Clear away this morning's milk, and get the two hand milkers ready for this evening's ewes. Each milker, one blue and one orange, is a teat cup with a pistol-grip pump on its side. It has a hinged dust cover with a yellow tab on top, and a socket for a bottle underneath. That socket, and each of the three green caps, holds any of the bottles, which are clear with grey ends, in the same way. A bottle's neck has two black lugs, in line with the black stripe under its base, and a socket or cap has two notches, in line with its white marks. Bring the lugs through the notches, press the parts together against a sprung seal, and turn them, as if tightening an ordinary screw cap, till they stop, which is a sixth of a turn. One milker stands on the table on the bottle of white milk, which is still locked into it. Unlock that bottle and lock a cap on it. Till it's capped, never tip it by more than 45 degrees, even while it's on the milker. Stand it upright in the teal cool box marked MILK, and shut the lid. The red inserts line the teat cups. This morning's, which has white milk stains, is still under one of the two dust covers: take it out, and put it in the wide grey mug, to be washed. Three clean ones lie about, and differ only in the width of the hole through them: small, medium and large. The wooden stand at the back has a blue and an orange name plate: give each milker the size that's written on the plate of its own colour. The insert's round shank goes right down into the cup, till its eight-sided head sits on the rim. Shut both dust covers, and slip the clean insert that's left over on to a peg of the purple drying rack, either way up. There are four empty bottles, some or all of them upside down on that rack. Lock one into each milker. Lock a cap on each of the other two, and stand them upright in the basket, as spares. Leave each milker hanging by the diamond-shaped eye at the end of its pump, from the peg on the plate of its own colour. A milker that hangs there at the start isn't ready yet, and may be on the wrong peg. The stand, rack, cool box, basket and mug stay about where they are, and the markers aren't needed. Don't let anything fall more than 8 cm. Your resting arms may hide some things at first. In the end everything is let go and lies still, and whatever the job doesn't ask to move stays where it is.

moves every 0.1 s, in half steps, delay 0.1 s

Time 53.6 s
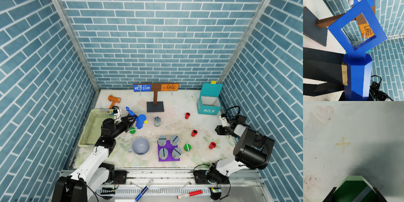C550 R628711361496584554600505499045 L478665360568512572523403495023

R417458510501482513490 L463520463492512500490
R414458510501480513490 L480520472492510500490
R411458510500480511490 L487520482490506499490
R411456513500478511490 L494520483490506499490
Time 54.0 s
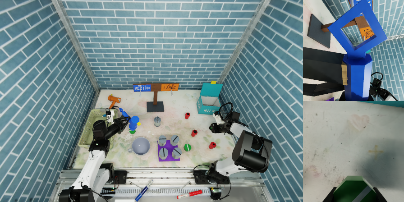C550 R615707363486584552599510510045 L470664357568511573523403494023

R409458511500478508490 L499520487490506499490
R412458509500478508490 L506520486490506499490
R412458509499478507490 L506520486490506499490
R414454510499480504490 L504520487489506500490
